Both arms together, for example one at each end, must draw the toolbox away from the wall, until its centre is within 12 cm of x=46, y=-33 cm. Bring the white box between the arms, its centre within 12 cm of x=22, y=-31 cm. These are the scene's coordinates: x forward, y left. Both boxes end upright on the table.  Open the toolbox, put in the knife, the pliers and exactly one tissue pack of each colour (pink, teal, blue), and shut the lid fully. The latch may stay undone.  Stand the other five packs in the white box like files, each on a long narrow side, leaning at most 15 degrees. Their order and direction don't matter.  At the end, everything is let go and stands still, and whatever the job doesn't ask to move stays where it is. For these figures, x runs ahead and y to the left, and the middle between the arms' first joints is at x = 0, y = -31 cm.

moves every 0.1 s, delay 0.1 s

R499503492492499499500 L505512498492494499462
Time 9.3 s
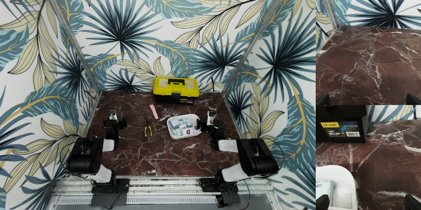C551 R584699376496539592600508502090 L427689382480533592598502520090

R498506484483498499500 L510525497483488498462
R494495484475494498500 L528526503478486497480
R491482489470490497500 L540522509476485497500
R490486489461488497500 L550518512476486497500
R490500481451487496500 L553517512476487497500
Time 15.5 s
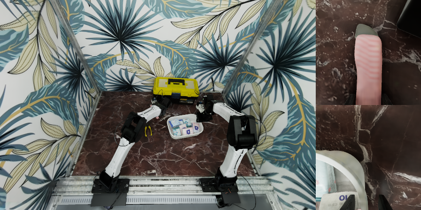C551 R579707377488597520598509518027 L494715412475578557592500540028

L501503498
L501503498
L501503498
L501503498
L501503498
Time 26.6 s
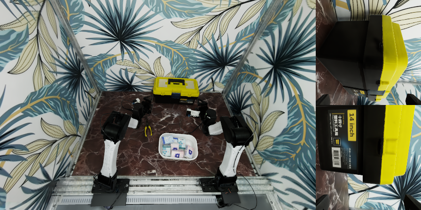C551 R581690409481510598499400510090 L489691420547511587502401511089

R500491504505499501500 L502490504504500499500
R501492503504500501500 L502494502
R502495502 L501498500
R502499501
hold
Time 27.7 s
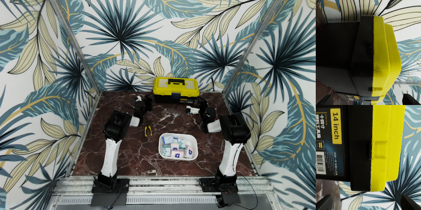C551 R580687415480503598499400503081 L492688425547506588500400507081

R498504528497501501500 L520504523497500502500
R498502520498501501500 L512501518499500501500
R499505509 L503504509
R499506503497500500500 L500506505497499502500
R499508500497500500500 L498507502497499502500
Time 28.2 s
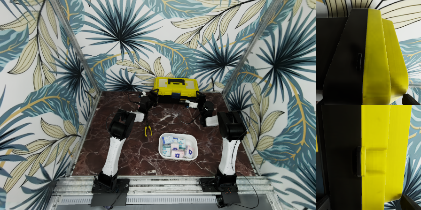C551 R580685425480502598500400502081 L500686434548505588500400505081

R499508500496500500500 L498507501497499502500
R499508500496500500500 L499505501
R499508500497501500500 L499505501
R499508500497501500500 L499505501
R499506500 L498504501
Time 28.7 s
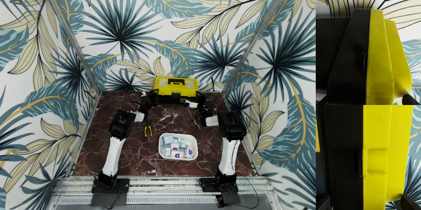C551 R580685425480503598500400503081 L500687434547506588501400507081

R501505500 L498504501
R501504500 L499503501
R501502500
hold
hold
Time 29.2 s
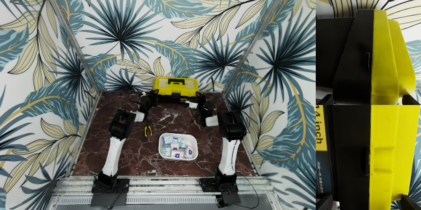C551 R580687425481505598500400505081 L500688434547508588502400508081

hold
hold
R501500500500500500464 L499499500500500500465
R501499500500500500464 L499499500500500500465
R500499500500500500482 L499499500500500499481
R499499500500499500489 L500499500501500499489
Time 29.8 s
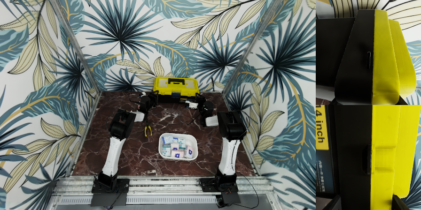C551 R580687425481505598500400505057 L499688434547508588502400508057

R499499500500499500489 L500499499501500499489
R499499500500499500489 L500499499501500499489
R497493492502497500490 L498492491503498499490
R496487483504495500490 L496485483505495498490
R498485472505494500490 L496483470505493497490
R499483464504493500490 L497481461504492497490
R500483459504493500490 L499481456504492497490
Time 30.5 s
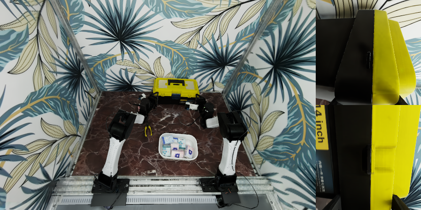C551 R580687421479504598500400504057 L499688428545507589501400507057

R500483457504492500490 L499481454504492498490
R500483456505492500490 L498481453504492498490
R500483455505492500490 L498482453504492498490
R499483455505492500490 L497482453504491498490
R499483455505492500490 L497482454504491498490
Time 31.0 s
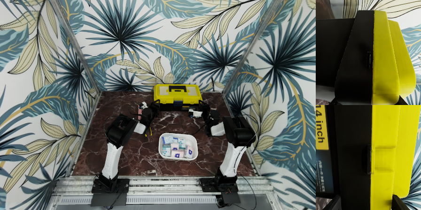C551 R583687405474505597500400505057 L501688408540508591501400508057

R498483455505491500490 L496483453504491498490
R498484455505491500490 L495483454504490498490
R497484455505491500490 L494484454504490498490
R497484455506491500490 L494484454504490498490
R497486458506492500490 L494486457503492499490
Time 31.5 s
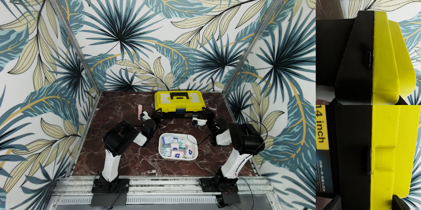C551 R585687389470506595500400506058 L504688388535508593501400508057

R497487461506492500490 L495488460503492499490
R499490470504495501490 L499491467502496500490
R501495476502497501490 L504495472502500501490
R499494485 L502494482
R499494490 L500494489
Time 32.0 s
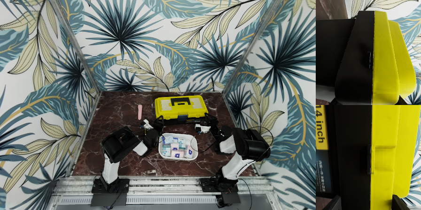C551 R587687378466505594500400505057 L506688374531508595500400508057

R498494492502499501521 L500494492501501501517
R498494493501499501521 L500494493501502501517
R498494493502499501515 L500494493501502501512
R498493494 L499494494
R498494495 L500493496
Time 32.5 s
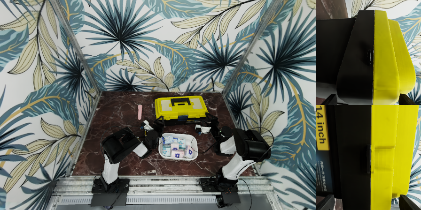C551 R587687377466505594501400506077 L505688373531508595501400508073

R499494497 L501495497
R503495486501499500500 L493503487498499502500
R508499474498500500500 L484511475494497504500
R511502472496509499500 L478517463485498509500
R510505478494517499500 L474519459478499511500
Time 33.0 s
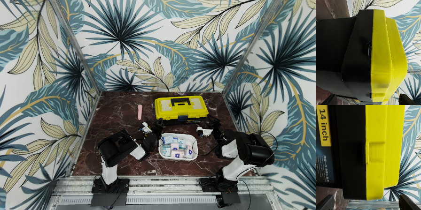C551 R589684370468503595501400504077 L502688365532513594506401512073

R488511487491521498500 L480500473483499506500
R469516492489523498500 L486490485489498501500
R457517494489523498500 L491501495492498502500
R462518494490527497500 L495510498494498503500
R464512497492526496500 L498511501496498502500
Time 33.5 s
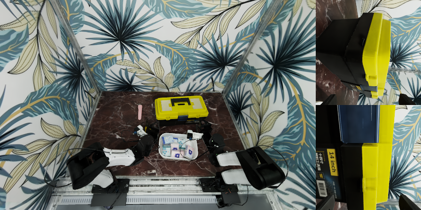C551 R567685363477509597500400510077 L497682357532523592508403522073

R461504499495522496500 L499507502497498501500
R467499500498514497500 L500505502
R471498500499507498500 L500504502
R487501501499505498500 L500502502
R496503503499505498500 L501501502
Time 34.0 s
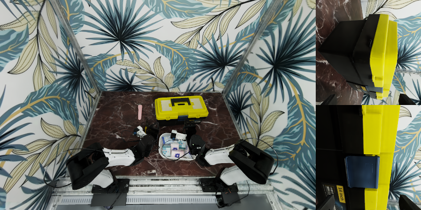C551 R550683361485511598500401511077 L497684357531526591509403524073

R500504502499504498500 L502500502
R499504502499503498500 L502499501
R498503502499502498500
R497503502
R498502502
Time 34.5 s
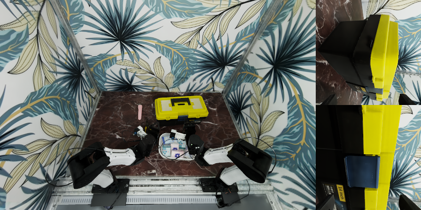C551 R550683361488511599500401511077 L497684357531526592508403525073

R499501501
hold
hold
hold
hold
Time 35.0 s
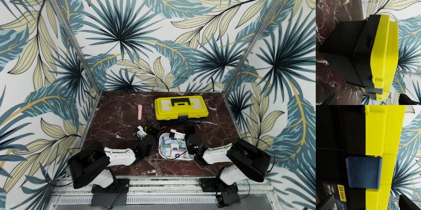C551 R550684362489512599499401512077 L497684357530526592508403525073

hold
R494499510501497501500
R489499519503494502500
R491505527502495501500
R496508530501496500500
R500502525501498500500
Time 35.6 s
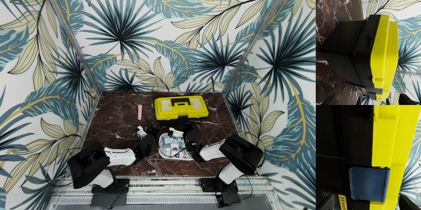C551 R548687367488514598498401514077 L497684357530526592508403525073

R502496520502500501500
R501493511503500501500
R500496506
R500498502
R500497502
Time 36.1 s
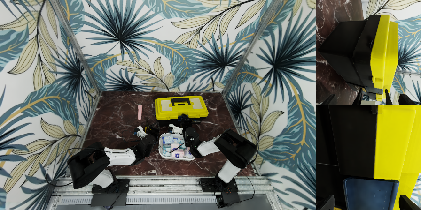C551 R549688373489514598498401513077 L497684357530526592508403525073

R500496502
R500496502
R500497501
R500498501
hold
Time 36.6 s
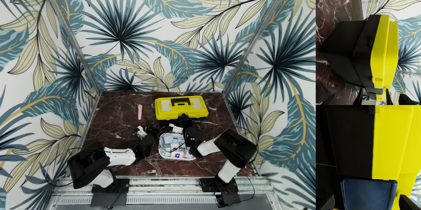C551 R549687374488512599498401512077 L497684357530526592508403525073

hold
hold
R501501500499500500470
R501501499499500500470
R501501499499500500484
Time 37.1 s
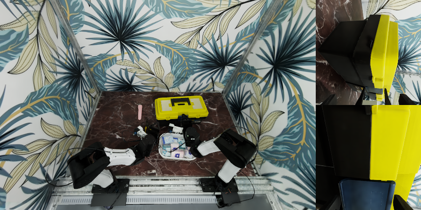C551 R548687374488512599498401512061 L497684357530526592508403525073

R501501499500500500490
R501501499500500500490
R501501499500500500490
R502515494486500497490
R504530488473500494490
R505530484466499494490
R506534480462499493490
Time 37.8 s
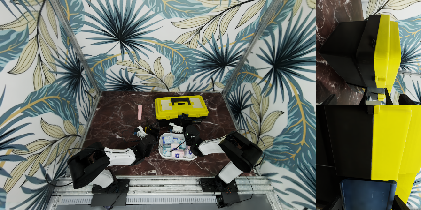C551 R548685374488518598497402518058 L497684357530526592508403525073

R508537477460500493490
R509540474458500492490
R506530481467500494490
R503517490478500496490
R503518491484500497490
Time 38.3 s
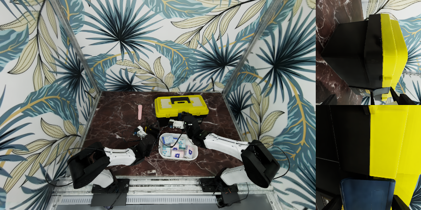C551 R548681373488543589497410543058 L497684357530526592508403525073

R504519490488500497490
R504520490490500497490
R504520490490499497490
R504519491491499497490
R504519491491500497490
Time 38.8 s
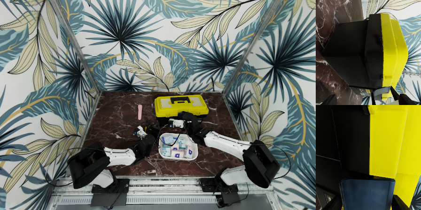C551 R548681373489547587497412547058 L497684357530526592508403525073

R504519491491500497490
R503518492492500497490
R503516493493500497490
R503510497496500498490
R501500501501500499491
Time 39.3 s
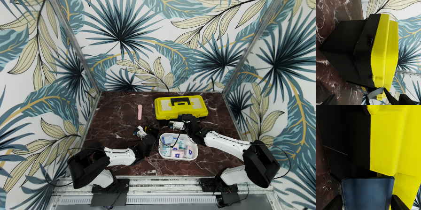C551 R549685370489555583496416554057 L497684357530526592508403525073

R502499500501500499491
R501499500501500499491
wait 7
R501494502505501500514
R500489504508501500512
R500480508520502502505
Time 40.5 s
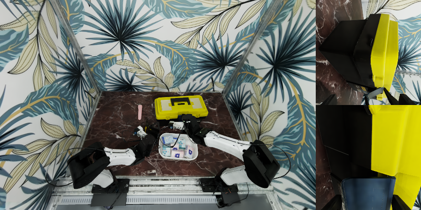C551 R549686370489555583495416555069 L497684357530526592508403525073

R499467513532503505500
R501467510540503506500
R500466507544503507500
R498479505536501506500
R498493502526501504500
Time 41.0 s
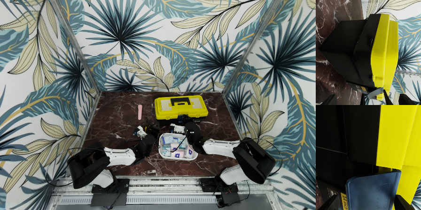C551 R551687371488529595495404529066 L497684357530526592508403525073

R498490500516501502495
R500487497508501500495
R501483492503501499500
R502480487502502499500
R500471487504501501500
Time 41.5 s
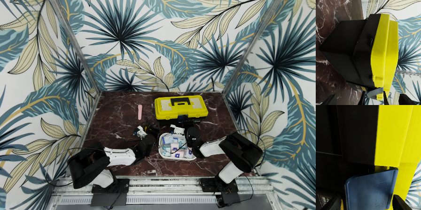C551 R551687371488517598495401516061 L497684357530526592508403525073

R497462491507500505500
R497466496508501506500
R497473499507501505500
R497475501508501506473
R498474501508501506473
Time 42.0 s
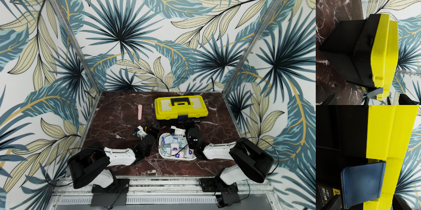C551 R551684368487519597493402518055 L497684357530526592508403525073

R497471502509501507486
R497468503511502508500
R497468503511502508500
R497470504510501508500
R496474505504500504479
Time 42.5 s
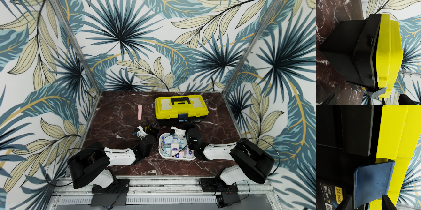C551 R551683367488518598492402518035 L497684357530526592508403525073

R496480506497499501479
R495476508494499499489 L505513506493501502489
R496478508491498498500 L511526512486501504489
R497483509489498498500 L514523519487500504494
R499495509486498496500 L511518523490498503500
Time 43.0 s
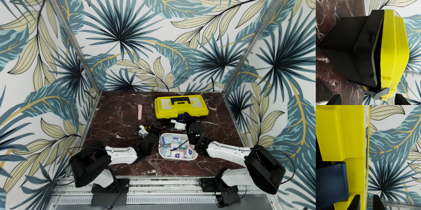C551 R549666370488512598498401512015 L501685359532530590510405529063

R500499511489499496500 L503514515494498502500
R500496511492500498500 L499511508496498502500
R500503507494500498500 L497511502497499501500
R500509504494499498500 L497510502497499501500
R500516501493499498500 L497509502497499501500
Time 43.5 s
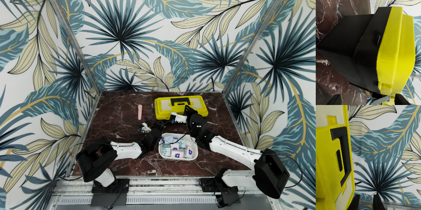C551 R549656374488514598500401514015 L503687363530535589511406533063

R500518501493499498500 L497509502497499501500
R500516501494499498500 L497507502
R500515501494499498500 L498504502
R500513501495499498500
R499510501496499499500
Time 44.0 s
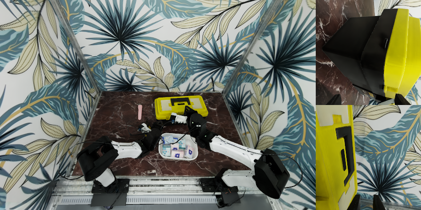C551 R549658374488517598498401517015 L502690364529538588512407535063

R499506501
R499504501
R499502501
R499501501
hold
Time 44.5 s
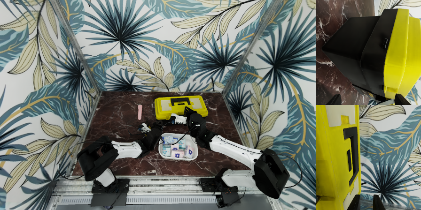C551 R549660374487520597498402520015 L502690364529538588512407536063

hold
hold
hold
R504496492509503504540
R507492484518505507540
R507511474519503509529
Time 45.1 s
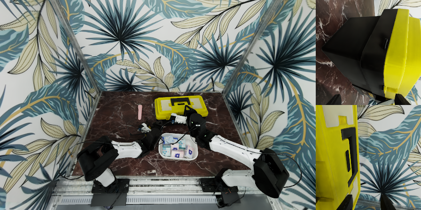C551 R549660374488517598500401517043 L502690364529538588512407536063

R503526467517500509509
R500541476510499505505
R499552486504499500500
R499540503501499497500
R498527514500498497500
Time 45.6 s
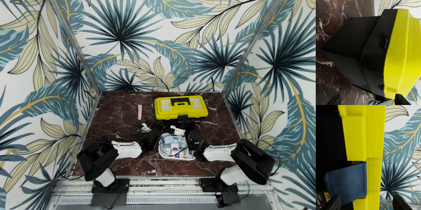C551 R549681366486511598500401511062 L502690364529538588512407536063

R501505519502500500500
R503494522504502501500
R501490513504501501500
R500494505
R501496499
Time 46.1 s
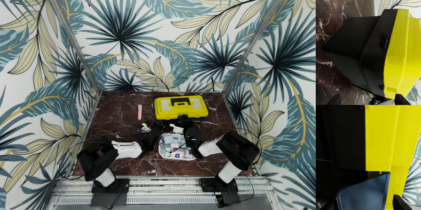C551 R549685373488512599499401512062 L502690364529538588512407536063

R502495497500500497500
R503489495501501498500
R504483492503501499500
R504479490505501499500
R505480489505501499500
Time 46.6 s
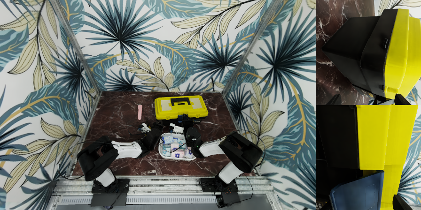C551 R549683372488511599499401511062 L502690364529538588512407536063

R504481488506501499500
R502481489506500500500
R502485491505500501500
R502488493505500501500
R502489494504500501500
